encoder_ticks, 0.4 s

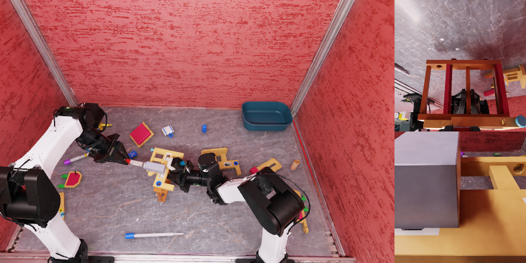R joints 37 105 41 46 -38 -15, 293 44 109, 23 94 -25, 97 -21 9, 8. L joints -3 101 92 -83 36 -78, 305 186 182, -7 -59 -81, 97 -22 8, 12. Camera -117 -55 872, 63 -1 -78, 1 -100 2
2468,3240,2511,2574,1612,1872,8,2014,3199,3091,1106,2459,1155,12

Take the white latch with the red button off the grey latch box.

2477,3233,2454,2686,1670,1927,0,2051,3200,3045,1116,2418,1239,0
